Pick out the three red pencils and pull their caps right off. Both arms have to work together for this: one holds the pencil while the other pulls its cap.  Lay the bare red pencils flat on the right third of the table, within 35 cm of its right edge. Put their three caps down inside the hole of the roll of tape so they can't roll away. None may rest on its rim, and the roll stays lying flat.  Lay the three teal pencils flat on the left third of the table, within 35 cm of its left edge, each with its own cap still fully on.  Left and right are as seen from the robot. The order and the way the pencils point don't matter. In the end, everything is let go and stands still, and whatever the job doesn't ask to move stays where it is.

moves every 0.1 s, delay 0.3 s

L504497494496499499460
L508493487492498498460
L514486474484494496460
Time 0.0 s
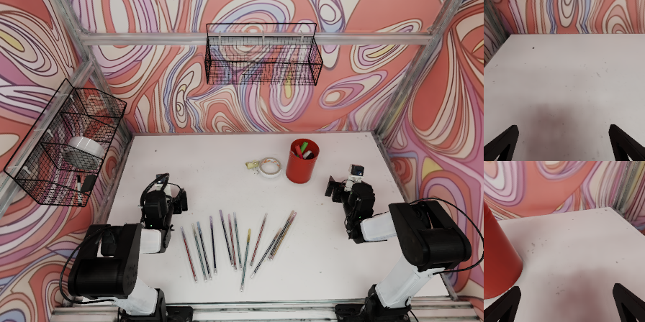C551 R595693390511534594599501488093 L438697380494542591600497508093

L519481465478492495464
L524490449469488494474
L526509433460485493491
L525531419453483494500
L521540412451482495500
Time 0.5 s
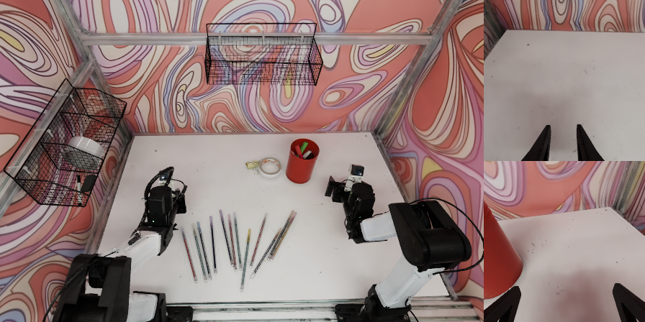C551 R595693390511534594599501488093 L447686374495551586599492510019

L514540416455482497500
L511535423461482499500
L504535440470484500500
L501535454477486501500
L497530470486490501500
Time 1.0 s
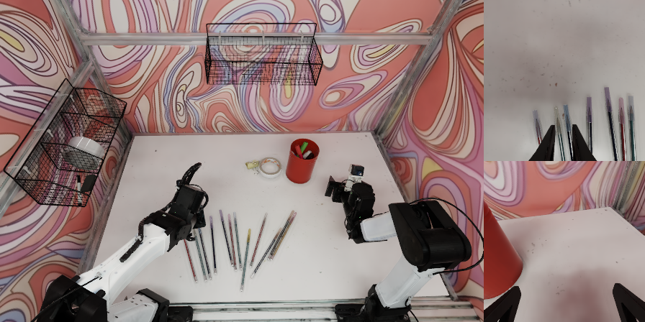C551 R595693390511534594599501488093 L462693352496584554597490522019

L496528480490493501500
L495522485494495501500
L497515492496497501500
L498509495498498501500
L498507495
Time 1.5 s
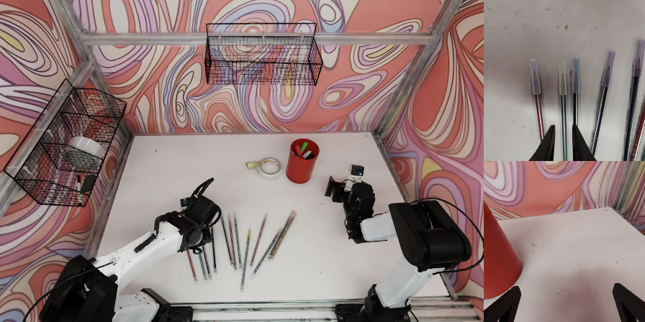C551 R595693390511534594599501488093 L464705339491594534594497534019

L497506494
L496506493497499502500
L495505493497499502500
L495505493497499502500
L496505493497499502500
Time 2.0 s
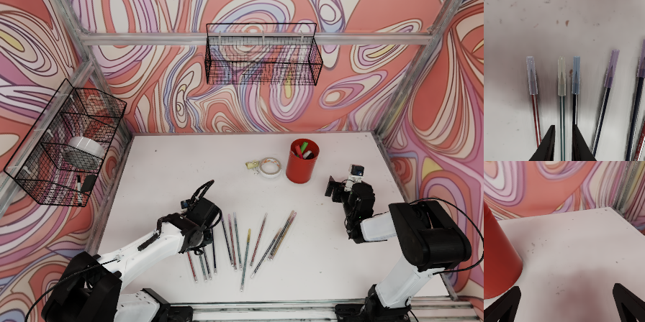C551 R595693390511534594599501488093 L464706339492594534593496536019

L496503494497499502500
L497502496
L498501498
hold
hold
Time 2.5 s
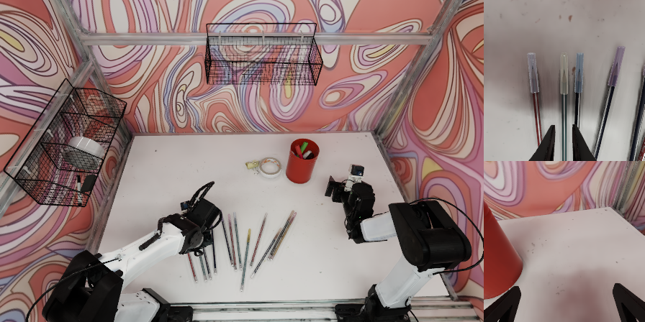C551 R595693390511534594599501488093 L464708338491594532593497537019

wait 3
L500506502
L501512502501501500500
L501517502
L502518503
L503515505
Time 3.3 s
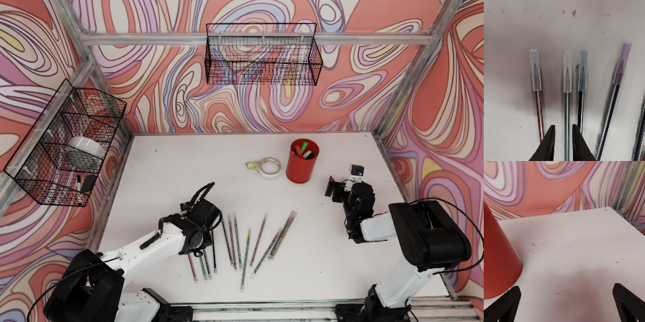C551 R595693390511534594599501488093 L463709337489595530593499537019

L504513506503501498500
L503510505503501498500
L502509503
L502506503
L502504503
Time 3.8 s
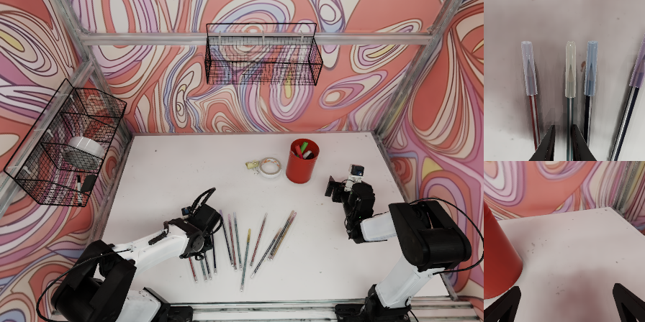C551 R595693390511534594599501488093 L463715336489595529593500537019

L501504502
L501504500
L501504500
L501504500
L500504500
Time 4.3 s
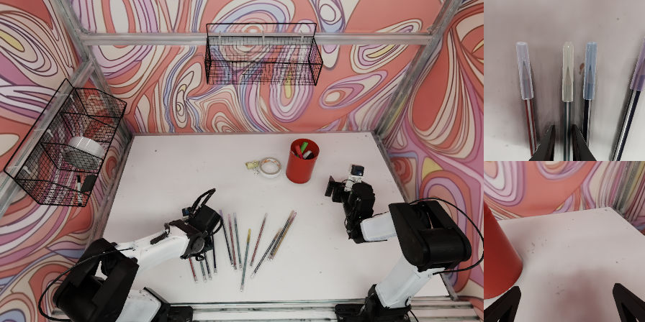C551 R595693390511534594599501488093 L463716337490595531593498537019

L500504500
L500504499
L500504498
L500504498
L500504498
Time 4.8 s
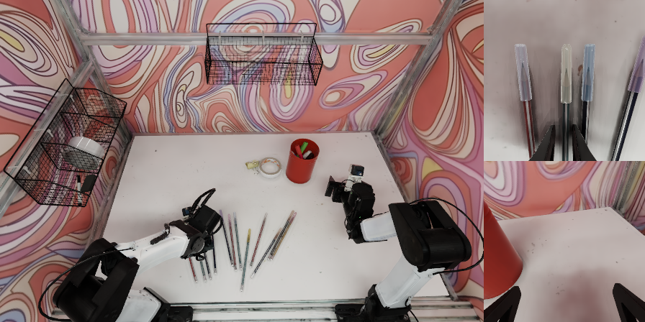C551 R595693390511534594599501488093 L463716337490594532593498537019

R493498496497500501460 L500503498499501500491
R485496491494501501460 L500502498499501500491
R472489482489503503460 L500502497499501500494
R460482476486504504471 L501502497
R451482468480507505480 L501501497
R449489461474509504494 L501501497
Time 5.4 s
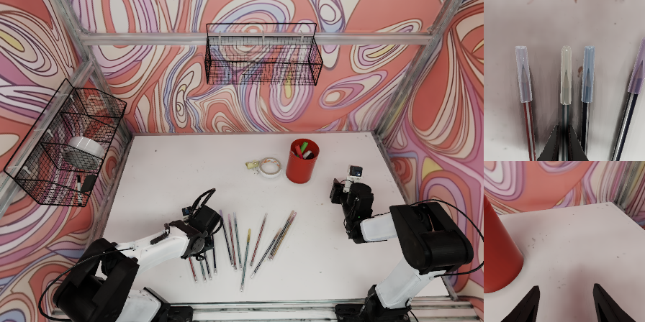C551 R593694389510538592599500489050 L463716338489594533593498537010

R449505452469511503500 L500501497
R453518446467512501500 L500501497
R457527442468513500500 L501499497498501500492
R458530443469514499500 L501496497498501500492
R457529444471514499500 L501487497
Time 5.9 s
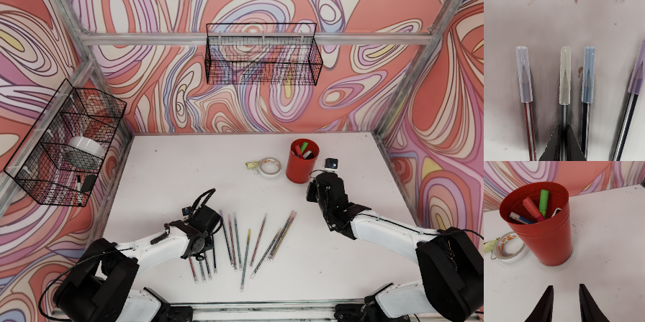C551 R562683378504559581599508490025 L463716338489594533593498537008

R456524446473514499500 L501477499
R456519447474513499500 L491462505499505499500
R454517447474512500500 L482449514501509498496
R458519449475511500500 L461456526502517499496
R462521451477510500500 L446471532500525500496
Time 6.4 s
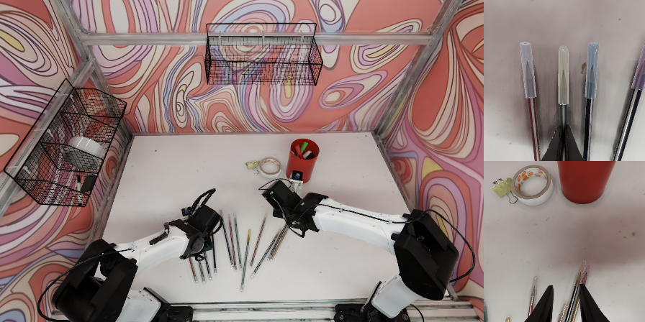C551 R539692363506581559598506482025 L463715337489595530593499536005

R476528460481508498500 L446494529499529501496
R486533469485507498500 L457504529500532501496
R497532480490505497500 L483513525503528499496
R501527487494504497500 L498517522505521499496
R502519492497502498500 L505515517507514499496
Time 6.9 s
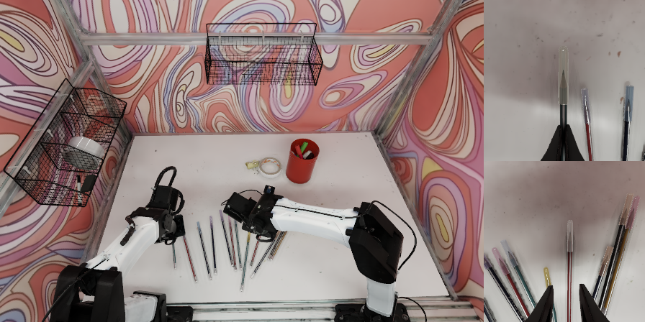C551 R518700349505593537596505473025 L442707345493596528596499527005

R504515493498501498500 L505512513506508499496
R505511493498501497500 L503505514507505499496
R505508494498501497500 L503503513506503499496
R506507494498500496500 L502501508504502499496
R506506494498500496500 L503500505
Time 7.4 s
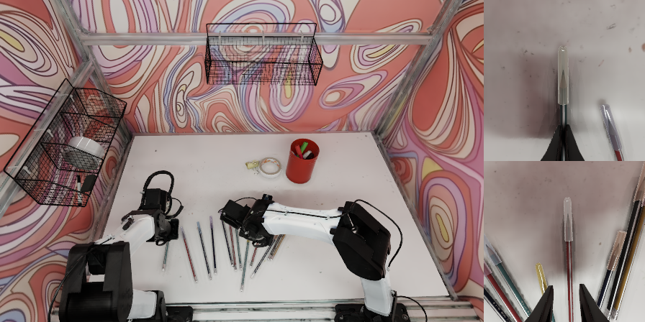C551 R517708346507595531595503469025 L439715348499596528600499508005

R506506494498500496500 L502499502501502499514
R506505494499500496500 L502498502500502499514
R505505495499500497500 L502498501500501499511
R505503496 L503498501
R505502498 L503498501
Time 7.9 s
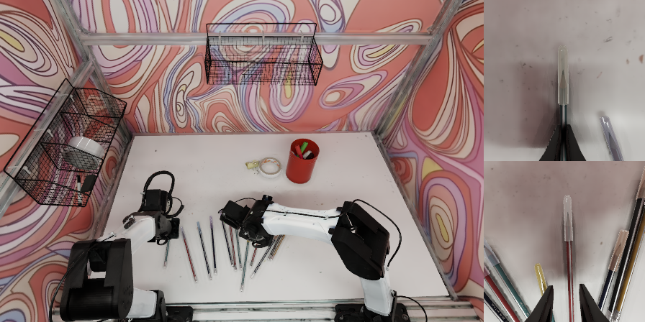C551 R517709346507595530595503469025 L439716350499595532600499507012

R504501499 L503498501
R503500500 L503498501
R502500500 L503498501
L502498501
L500498502
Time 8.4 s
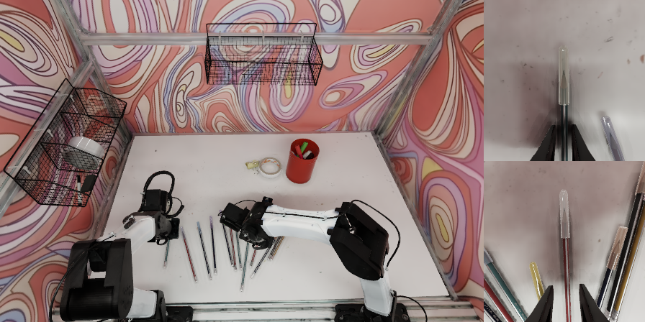C551 R517710345508595530595502469025 L439716350499595532600499507018

L500498502
L499498503
L499498503
L498498503
L498498503
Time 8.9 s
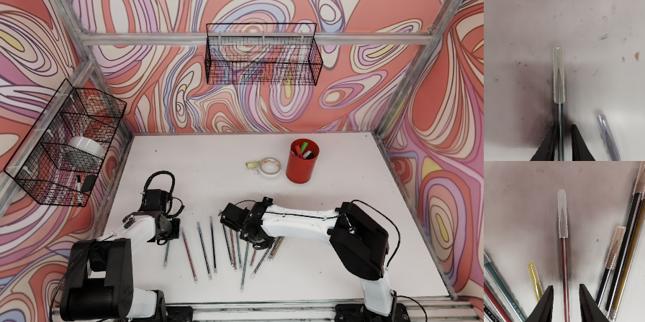C551 R518710344508595529595501469025 L440716350501595531600497506018

L498498503
L498498503
L499498503
L499499502
L499499502
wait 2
R499505501
R498511501
R498516501
R497516502
R496512502
R495508503501499503500
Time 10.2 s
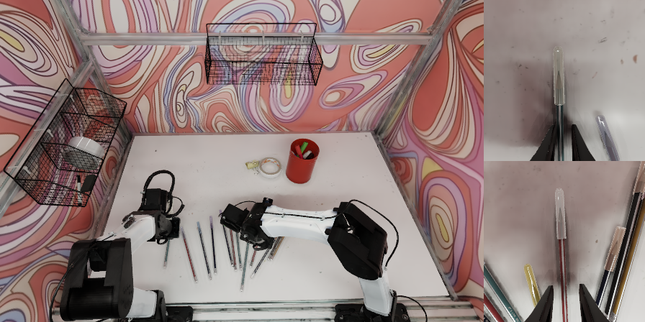C551 R519713344511595529595499469025 L440716350501595532600497506018

R494504503501499503500
R496504502
R496504502
R496504502
R496504502
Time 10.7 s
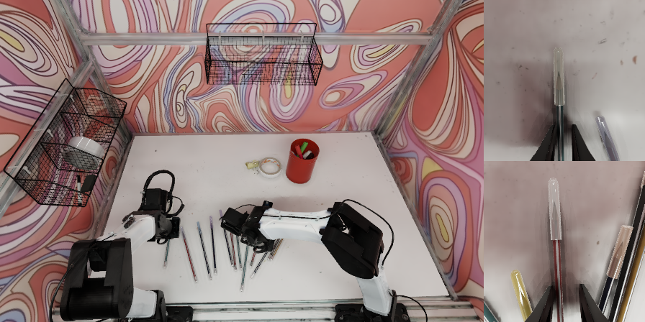C551 R519716344512595529595498469025 L440716351501595532600497506018

R496504502
R496504502
R496504502
R496503502501500503476 L500493500
R496501502501500503476 L500486500
R498500501500499501491 L501473499
L501463497
R500497500 L509453497499500497500
R499494500 L517450497498500494500
R499484500 L536459499497500487500
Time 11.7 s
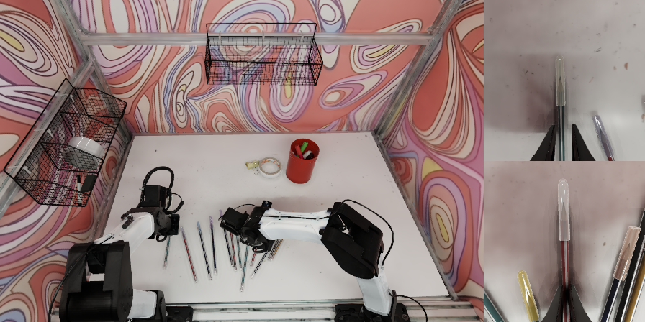C551 R518716345510595530595500469006 L440709353501594534600497506018

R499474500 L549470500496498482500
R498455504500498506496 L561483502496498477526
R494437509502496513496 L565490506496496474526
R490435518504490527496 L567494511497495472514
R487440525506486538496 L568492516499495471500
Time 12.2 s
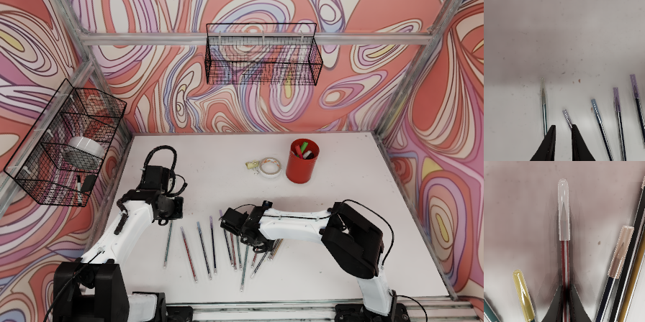C551 R519715344511595529595498469006 L450692358509592539599489503024

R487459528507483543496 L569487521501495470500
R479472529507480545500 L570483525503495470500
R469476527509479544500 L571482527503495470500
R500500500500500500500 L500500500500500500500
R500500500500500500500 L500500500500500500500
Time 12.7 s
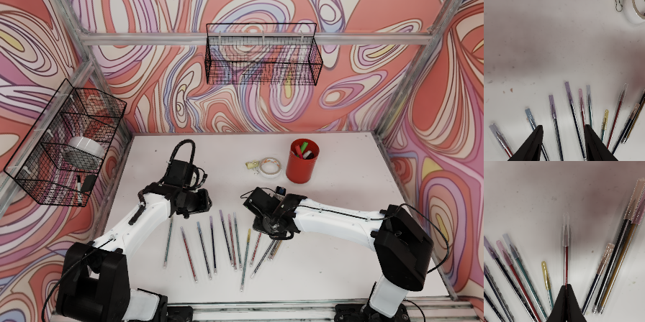C551 R523700349482593532594526476000 L475690362535586538592461504043

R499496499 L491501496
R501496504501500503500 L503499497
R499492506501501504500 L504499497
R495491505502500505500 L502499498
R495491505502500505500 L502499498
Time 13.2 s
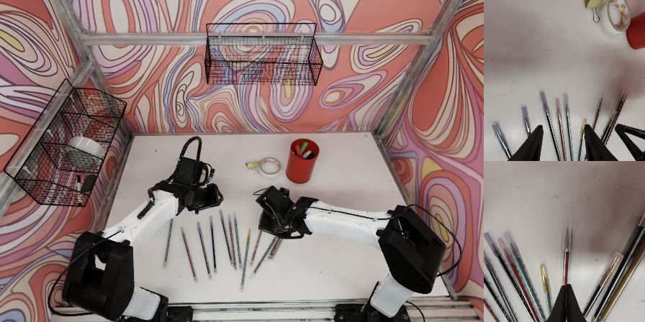C551 R524704350473592529592534480000 L482689365541582539588453505043

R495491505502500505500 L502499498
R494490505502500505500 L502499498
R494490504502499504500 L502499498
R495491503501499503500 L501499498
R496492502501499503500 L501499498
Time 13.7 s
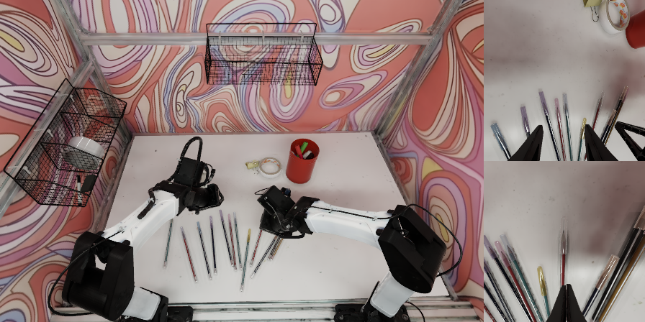C551 R524704351473592529592534479000 L482689365541582539588453505043

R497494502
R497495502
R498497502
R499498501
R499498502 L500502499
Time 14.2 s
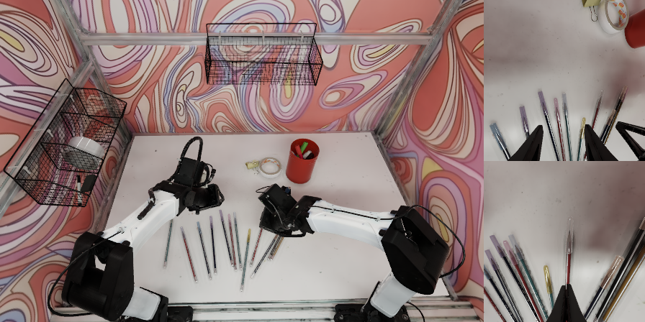C551 R523702351470591530591537479000 L482689365542582539588453505043

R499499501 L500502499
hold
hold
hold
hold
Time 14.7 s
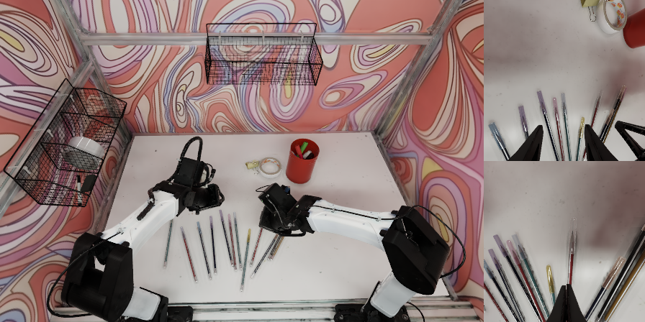C551 R523702352469590530590538480000 L483689365542582539588452505043

hold
L492502500500500505500
L485503500501499509500
L470506500502499518500
L457507500503499526500
R498501498500501495518 L451508500503499530500
R497501496500503491518 L448507501503498531500
R494505492499506482514 L454505501503498528500
R494514485497508474500 L459504501502499524500
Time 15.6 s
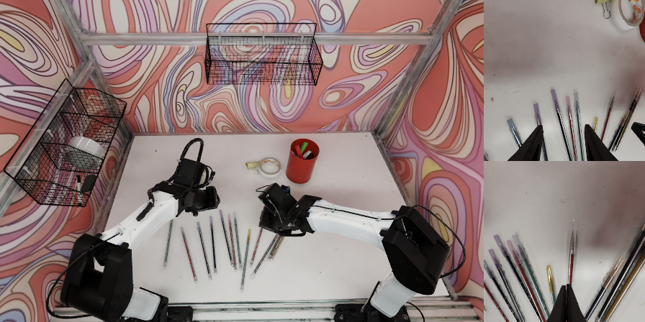C551 R523701352469590530590538480002 L477691364532586540593464504043

R498523481496509469500 L467503500501499519500
R506526480496510468500 L472503499501499516500
R515528483497510472500 L480502498500499512500
R518528487498509477500 L485501498500499508500
R520524491499507483500 L488500499500499506500
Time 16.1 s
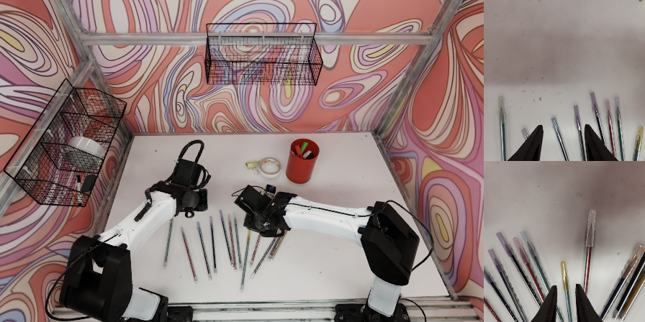C551 R514701350485594531595522478018 L465692365509590543599488504043

R518519494500505488500 L490500499500499505500
R514512495500503492500 L490500499499499505500
R512510496500502493500 L490500499499499505500
R511510495500501493500 L492500499499499504500
R511510495500501493500 L494499500
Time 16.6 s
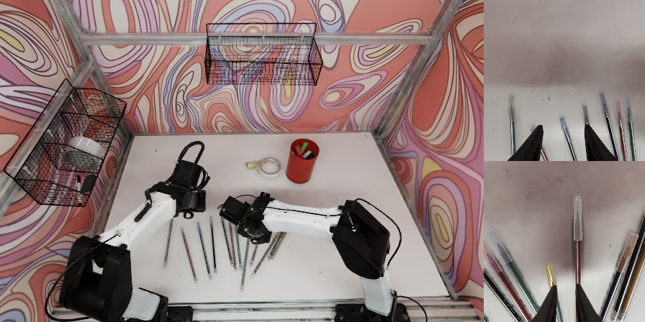C551 R515707347503595530596506471018 L463692365504590544600493504043

R511510495500501493500 L497499501
R511510495500501493500 L499499501
R510510495499501493500 L501498502
R510510495499501494500 L501498502
R508507496499501496500 L502498502
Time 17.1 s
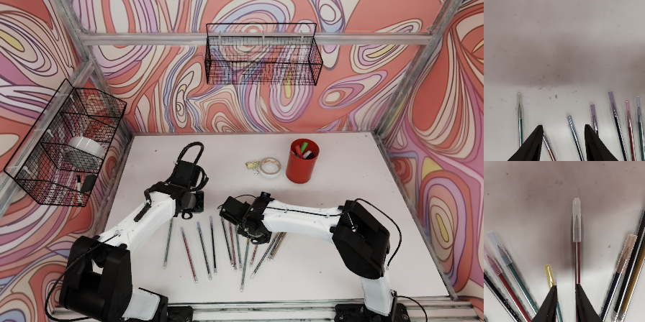C551 R515707348504595531595506471018 L460693364500590543600497505043

R504502498 L502498502
L501498502
L501499502
hold
R498499500
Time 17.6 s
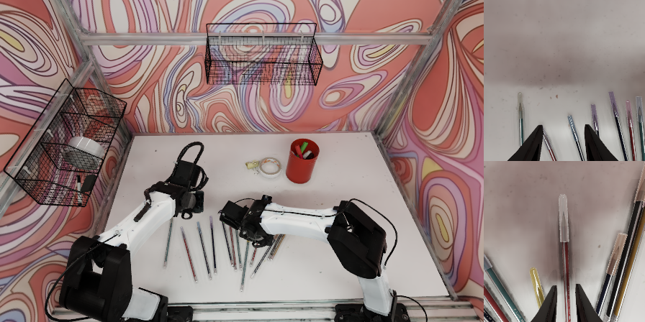C551 R518710346510595530595500469018 L460693364500590543600498505043

R498499500
R498499501
R498499501
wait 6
R499505501
R500511500500501501500
R501516500
R502519500
R504519498
R504517498
R504512498
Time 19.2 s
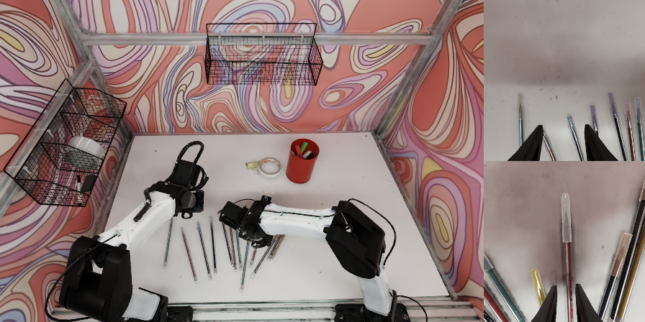C551 R517711346509595530595501469018 L460692364500590543600497505043

R503508499
R503506499
R504506498
R504506498
R504506498
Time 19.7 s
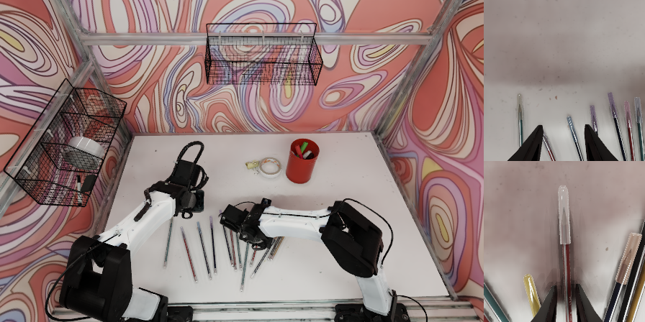C551 R517715346509595531595501469018 L461692364500590543600497505043

R504505498
R502503499
R502502499
R502503499
R503502499499500499492
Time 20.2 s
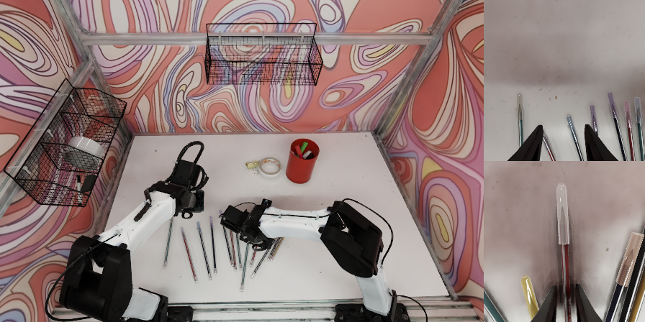C551 R518716346509595530595501469018 L461692364500590543600497505043

R503502499499500499492
R502502499499500499495
R503502497
R503502497
R503502498
R504502498
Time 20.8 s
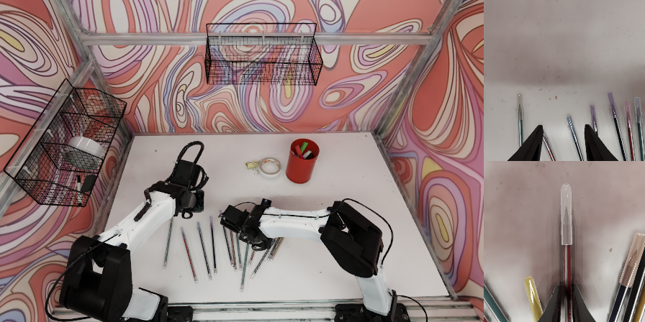C551 R517716346508595531595502469010 L461692364500590543600497505043

R503502498
R503502497
R503501497
R503501498
R503501498
R503498498499500498491 L505499501500500497500
R503496498499500498491 L511497502500500495500
R502486498499500499495 L520495504500500490500
R501477499 L528494505501500486500
R497458504501498506500 L538493505500500480500
R490439511503496514496 L548492506500501476500
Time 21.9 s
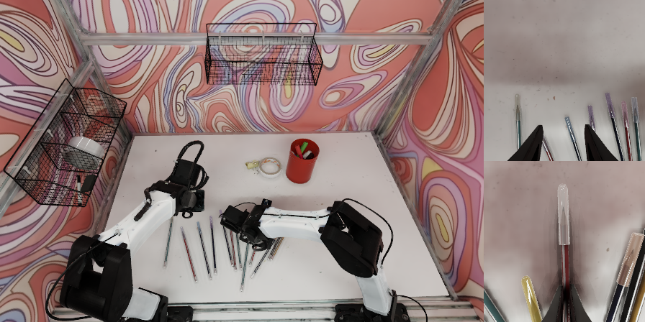C551 R518716346510595530595500469006 L462692365503590543600494505043

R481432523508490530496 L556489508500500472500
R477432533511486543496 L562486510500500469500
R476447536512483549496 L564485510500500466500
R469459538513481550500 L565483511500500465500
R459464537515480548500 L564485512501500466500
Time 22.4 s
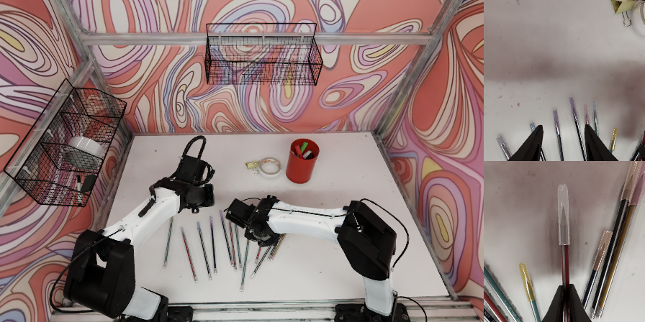C551 R522707345503596526596505472003 L475690368523587544596472506043

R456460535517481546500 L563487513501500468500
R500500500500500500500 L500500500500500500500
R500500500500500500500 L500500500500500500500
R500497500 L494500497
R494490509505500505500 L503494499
